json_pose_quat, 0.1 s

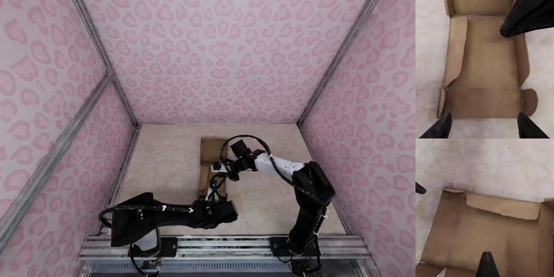R 297 7 94, -3 66 -75, 99 13 7, 0. L 193 46 79, 73 -7 -68, -7 -100 2, 70. Camera -113 73 892, 63 0 -77, 0 -100 0
{"right": {"position": [0.297, 0.007, 0.094], "rotation": [0.242, -0.608, -0.710, -0.259], "gripper": 0.000}, "left": {"position": [0.193, 0.046, 0.079], "rotation": [0.024, 0.917, -0.027, 0.398], "gripper": 0.070}}

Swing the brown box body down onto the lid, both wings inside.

{"right": {"position": [0.304, 0.019, 0.102], "rotation": [0.228, -0.606, -0.713, -0.271]}, "left": {"position": [0.192, 0.045, 0.073], "rotation": [0.006, 0.918, -0.025, 0.396]}}
